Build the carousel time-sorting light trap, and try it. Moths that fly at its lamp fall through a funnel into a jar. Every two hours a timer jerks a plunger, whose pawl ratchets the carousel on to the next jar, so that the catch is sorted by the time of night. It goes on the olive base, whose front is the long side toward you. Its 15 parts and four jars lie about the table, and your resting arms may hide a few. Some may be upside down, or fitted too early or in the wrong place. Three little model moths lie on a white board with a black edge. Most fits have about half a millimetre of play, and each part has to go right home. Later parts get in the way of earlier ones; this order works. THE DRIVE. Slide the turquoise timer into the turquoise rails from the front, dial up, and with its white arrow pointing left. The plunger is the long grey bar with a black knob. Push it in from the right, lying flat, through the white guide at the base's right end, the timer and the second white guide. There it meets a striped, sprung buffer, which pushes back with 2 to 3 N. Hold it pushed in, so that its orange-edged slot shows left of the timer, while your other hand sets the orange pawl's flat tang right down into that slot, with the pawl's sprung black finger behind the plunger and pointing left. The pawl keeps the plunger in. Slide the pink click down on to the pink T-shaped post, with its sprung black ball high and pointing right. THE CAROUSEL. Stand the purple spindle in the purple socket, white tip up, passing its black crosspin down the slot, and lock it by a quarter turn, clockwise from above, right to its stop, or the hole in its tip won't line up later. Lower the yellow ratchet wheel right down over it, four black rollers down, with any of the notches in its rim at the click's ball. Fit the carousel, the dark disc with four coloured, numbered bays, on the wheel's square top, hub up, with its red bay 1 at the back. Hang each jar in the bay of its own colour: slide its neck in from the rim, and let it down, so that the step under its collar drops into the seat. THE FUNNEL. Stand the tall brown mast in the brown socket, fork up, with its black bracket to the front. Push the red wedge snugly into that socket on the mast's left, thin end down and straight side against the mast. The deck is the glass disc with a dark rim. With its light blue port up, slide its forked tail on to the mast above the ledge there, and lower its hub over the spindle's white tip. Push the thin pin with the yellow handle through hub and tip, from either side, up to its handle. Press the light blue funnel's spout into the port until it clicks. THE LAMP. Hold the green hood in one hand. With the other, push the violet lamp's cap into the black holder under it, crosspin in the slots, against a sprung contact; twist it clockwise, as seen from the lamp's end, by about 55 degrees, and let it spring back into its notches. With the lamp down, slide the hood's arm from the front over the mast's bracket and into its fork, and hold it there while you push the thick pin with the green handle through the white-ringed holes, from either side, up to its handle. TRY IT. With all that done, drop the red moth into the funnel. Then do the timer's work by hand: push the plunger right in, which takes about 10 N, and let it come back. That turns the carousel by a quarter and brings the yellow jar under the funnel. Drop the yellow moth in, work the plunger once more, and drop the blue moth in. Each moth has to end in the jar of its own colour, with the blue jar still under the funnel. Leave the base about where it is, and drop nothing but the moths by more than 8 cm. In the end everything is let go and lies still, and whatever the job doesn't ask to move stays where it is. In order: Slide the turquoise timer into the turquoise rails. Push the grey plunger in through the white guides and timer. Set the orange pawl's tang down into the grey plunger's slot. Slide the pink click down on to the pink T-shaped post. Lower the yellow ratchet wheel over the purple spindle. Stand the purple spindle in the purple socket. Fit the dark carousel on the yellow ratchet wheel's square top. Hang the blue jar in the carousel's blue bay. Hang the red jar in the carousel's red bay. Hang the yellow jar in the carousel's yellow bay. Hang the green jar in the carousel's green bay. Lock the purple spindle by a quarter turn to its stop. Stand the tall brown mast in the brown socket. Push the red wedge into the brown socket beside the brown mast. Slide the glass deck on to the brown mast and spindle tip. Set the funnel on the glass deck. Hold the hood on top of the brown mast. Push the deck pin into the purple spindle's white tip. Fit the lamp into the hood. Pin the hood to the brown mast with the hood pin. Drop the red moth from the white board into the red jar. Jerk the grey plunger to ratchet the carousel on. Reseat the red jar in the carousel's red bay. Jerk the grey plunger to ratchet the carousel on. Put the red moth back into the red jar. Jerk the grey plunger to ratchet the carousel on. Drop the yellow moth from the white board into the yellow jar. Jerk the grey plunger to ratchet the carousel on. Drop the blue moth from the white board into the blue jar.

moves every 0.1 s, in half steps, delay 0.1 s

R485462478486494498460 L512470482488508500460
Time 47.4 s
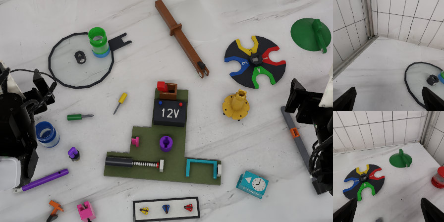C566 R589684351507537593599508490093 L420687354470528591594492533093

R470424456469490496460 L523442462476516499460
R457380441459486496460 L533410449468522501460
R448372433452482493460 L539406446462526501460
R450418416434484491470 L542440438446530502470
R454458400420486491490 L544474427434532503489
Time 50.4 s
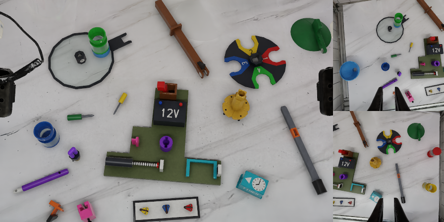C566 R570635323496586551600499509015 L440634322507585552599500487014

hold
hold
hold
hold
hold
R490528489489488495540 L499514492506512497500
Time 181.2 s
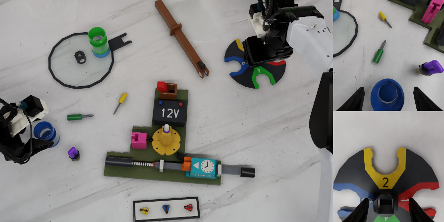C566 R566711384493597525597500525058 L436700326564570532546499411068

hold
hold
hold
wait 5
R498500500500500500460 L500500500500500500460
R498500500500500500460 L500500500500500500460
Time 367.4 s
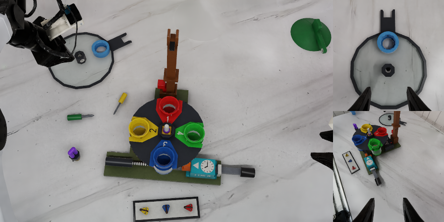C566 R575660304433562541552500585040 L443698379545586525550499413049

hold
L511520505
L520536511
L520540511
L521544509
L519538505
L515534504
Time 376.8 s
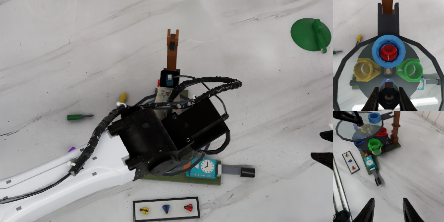C566 R575660304433562541552500585040 L507669316505585552600499492026

L500504498
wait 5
L502500502
hold
hold
L503500504
L503498504
L503498504
L503498506
L503498506
L503498506
L503498508
L503498508
L503498510
L503498510
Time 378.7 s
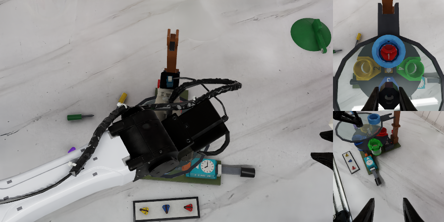C566 R575660304433562541552500585040 L507669316506586551600499491026

L503498510
L505500507
L505502507
L505502507
L503504508
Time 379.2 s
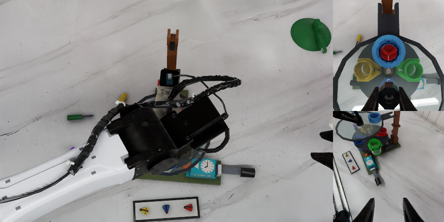C566 R575660304433562541552500585040 L507668317506585552600498491026

L503504506
L503504508
L503504508
L504500514
L502500516
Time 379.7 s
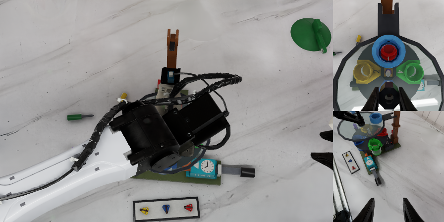C566 R575660304433562541552500585040 L507669318505586551600499491026

L504498516
L504500516
L506498517
L504498516
L506498511
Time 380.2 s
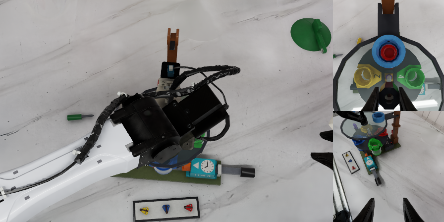C566 R575660304433562541552500585040 L507669321505586551600499492026

L505500503
L504500501
L504500501
L504500501
L504500501
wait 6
L502506500
L502512502
L502514502
L502520502
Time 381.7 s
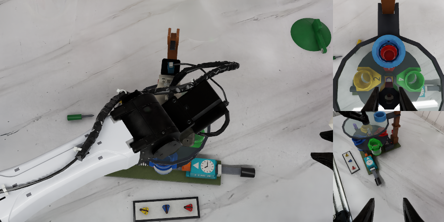C566 R575660304433562541552500585040 L507669322505585552600498492026

L502526500
L500528498
L499526496
L499524496
L499520496
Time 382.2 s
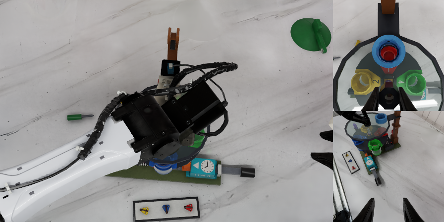C566 R575660304433562541552500585040 L507671323506585552600498492026

L499518496
L499516496
L499516496
L499518496
L499514496
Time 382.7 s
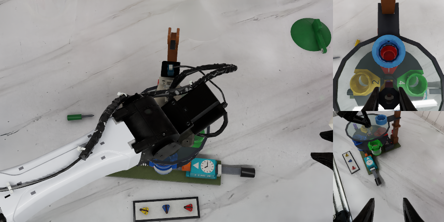C566 R575660304433562541552500585040 L507673323505585552600499492026

L501508496
L501506496
L499506496
L499506496
L499506496
L499506496
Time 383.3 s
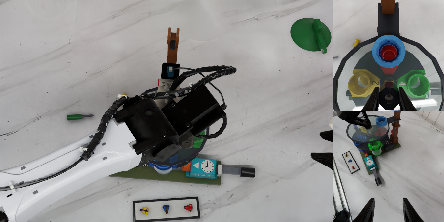C566 R575660304433562541552500585040 L507674323505585552600499492026

L499504496
L499504496
L501502496
L499502496
L499502496
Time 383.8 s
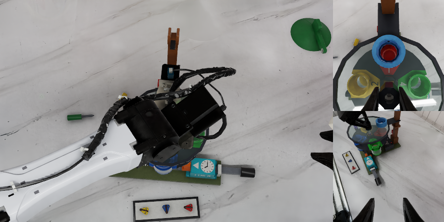C566 R575660304433562541552500585040 L507675323505585552600499492026

hold
L500502498
L500502498
L500508498
L500514498
L500514498
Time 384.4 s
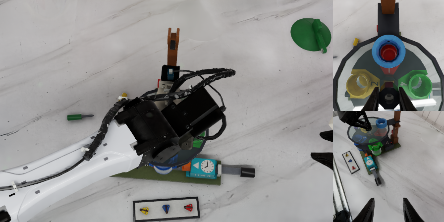C566 R575660304433562541552500585040 L507676323505586551600499491026

L500514500
L500514502
L500512502
L500512502
L502514502
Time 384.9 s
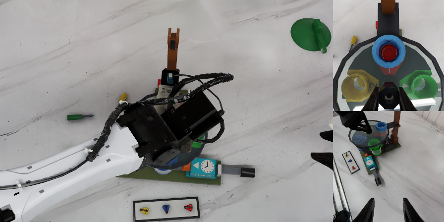C566 R575660304433562541552500585040 L507680322505586551600499491026

L502514500
L502508500
L500500500
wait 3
L502500500500500500522
L502500500500500500522
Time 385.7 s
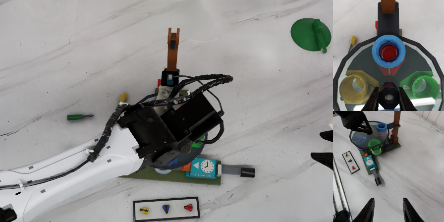C566 R575660304433562541552500585040 L507680323506586552600499491027

L500500500500500500519
L492502497
L489504495
L489504495
L490504497
L490504497
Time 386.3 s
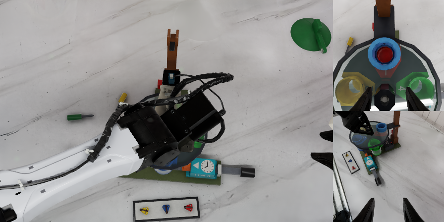C566 R575660304433562541552500585040 L508680323508585552600497491046

L492502497
L494502499
L494500501
hold
hold
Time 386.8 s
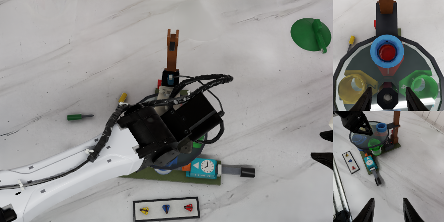C566 R575660304433562541552500585040 L507680322506586551600498491046

hold
hold
L498476486
L496450470
L471434468
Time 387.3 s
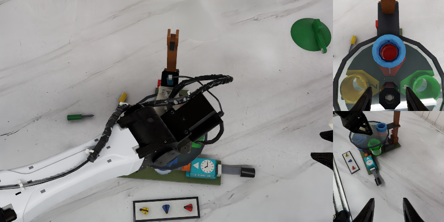C566 R575660304433562541552500585040 L506680321504586550600501491046

L451420470503496495500
L427428484503494495500
L412448492502494498500
L403476500500494502500
L403492500
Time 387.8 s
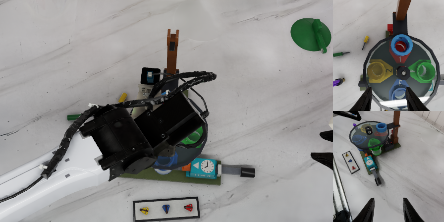C566 R575660304433562541552500585040 L495668318505585553600499493046

L411496496
L417496498
L421500497496504499500
L423504499497504496500
L427510498497506496500
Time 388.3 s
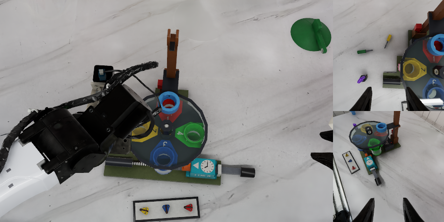C566 R575660304433562541552500585040 L475667318500585553600502497046

L429514498497506496500
L434512501499508494482
L436512505501508494482
L438510507503508494491
L440510506503510494500
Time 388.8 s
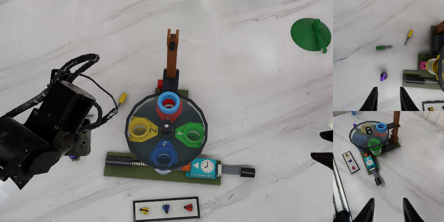C566 R575660304433562541552500585040 L456671317497586550600503500029

L441508508505512491500
L439510509505512493500
L441508510505512493500
L443508512505514493500
L443508514507514493500
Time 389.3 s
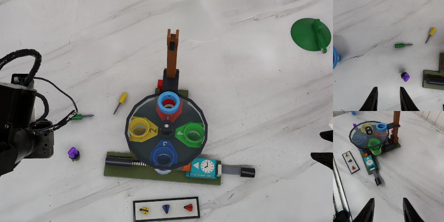C566 R575660304433562541552500585040 L438675317496587549600503503029

L441508514507516493500
L442506516509516495500
L442504518511516494500
L442506520511518494500
L440508521509518495500
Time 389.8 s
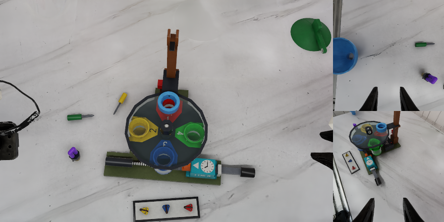C566 R575660304433562541552500585040 L421678316496588548600502505029

L439510523510516497500
L441508523512516496500
L463500525514516498500
L467496527514516498500
L469494527514516498500
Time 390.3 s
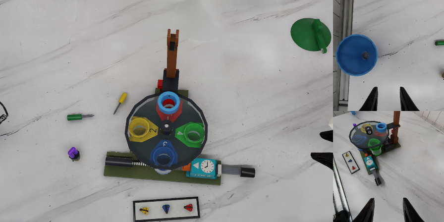C566 R575660304433562541552500585040 L409682316497589546600501503029

L463494525514510498500
L467488527516510498500
L481486535518510499500
L487488538518510499500
L491490540516508500500
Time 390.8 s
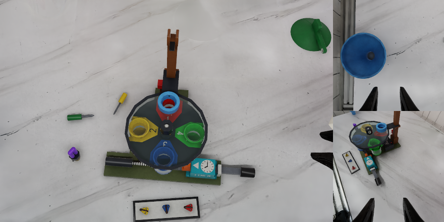C566 R575660304433562541552500585040 L403685316499589546600500502029

L491494538516506500500
L493498533514506498500
L492500531514506498500
L494502529512506496500
L497500525512504496500
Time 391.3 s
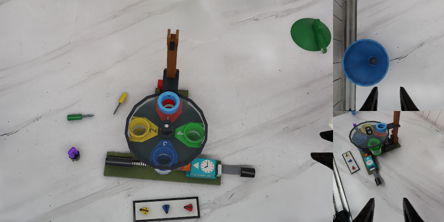C566 R575660304433562541552500585040 L402686319499588547600501501029

L501496522512504496500
L501492520512504496500
L503494518512504496500
L504494516512504496500
L504494516512504496500
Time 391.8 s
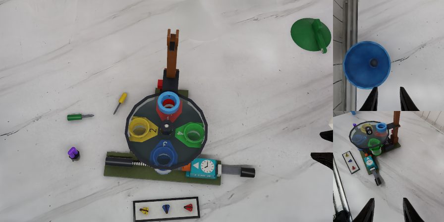C566 R575660304433562541552500585040 L401686320499587548600501500029

L504494514510504497500
L501494510506502497500
L501496506
hold
hold
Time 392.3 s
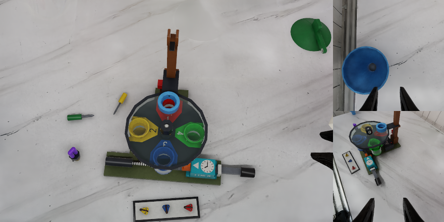C566 R575660304433562541552500585040 L402686321501586552600500499029

hold
hold
L495520511
L495534521498502500500
L495538523
L499538520
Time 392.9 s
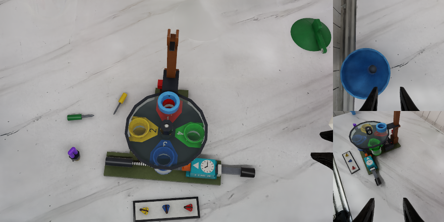C566 R575660304433562541552500585040 L401690323502586551600498499029

L501528520
L503526520
L502518514
L502518512
L501516510
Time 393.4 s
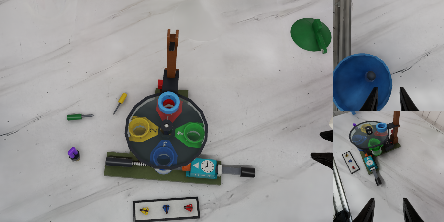C566 R575660304433562541552500585040 L400694326502586552600499497029

L503520510
L503524508
L503524508
L503520506
L503514504
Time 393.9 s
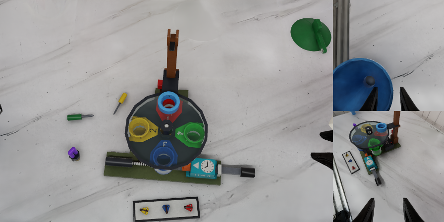C566 R575660304433562541552500585040 L400697328502585552600499497029

L502508502
L504508499
L504508497
L504508497
L503508495
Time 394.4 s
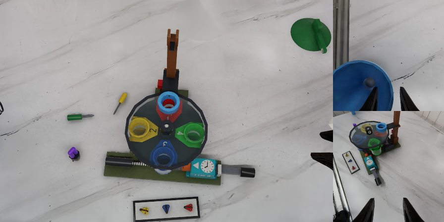C566 R575660304433562541552500585040 L400697329502585552600500497029

L502504498
L502504498
hold
L500500500500502498471
L500500500500502498471
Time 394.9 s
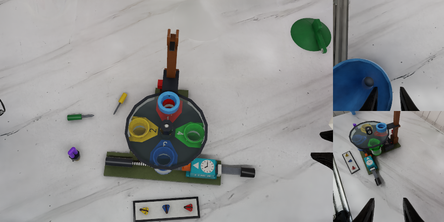C566 R575660304433562541552500585040 L401698328501586551600500499011

L500500500500502498489
hold
hold
hold
hold
hold
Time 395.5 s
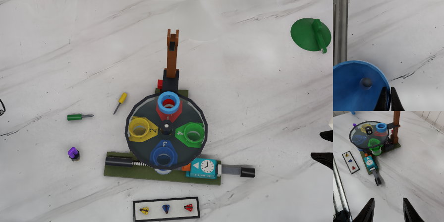C566 R575660304433562541552500585040 L401698328501586551600499498004

hold
hold
hold
hold
hold
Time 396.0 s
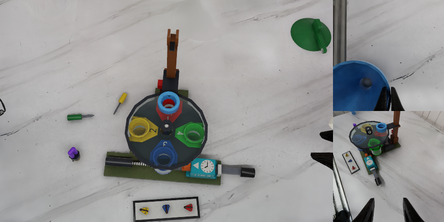C566 R575660304433562541552500585040 L401698329502586551600499497004

hold
hold
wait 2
L498460498
L499422496500500502497
L524396481503516504497
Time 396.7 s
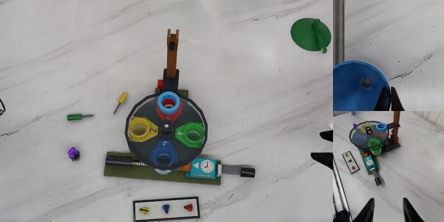C566 R575660304433562541552500585040 L402696328504587549600497497004

L549386461505530505497
L578400438503544506497
L593416426498552502497
L600424423498556502497
L603424425498560502497
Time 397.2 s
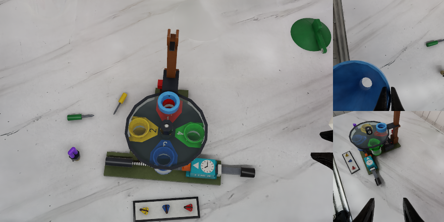C566 R575660304433562541552500585040 L412676319513586550597500476004

L605422425500560502497
L603422425500560502497
L601428425498558502497
L599432426498558500497
L594444438498552500497
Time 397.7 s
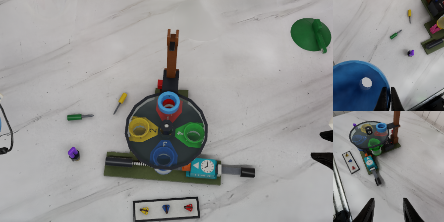C566 R575660304433562541552500585040 L430660306528586543582501443004

L590456449498548500497
L590468467498544500497
L586474482500540500497
L583482500500534500497
L577490515500526502497
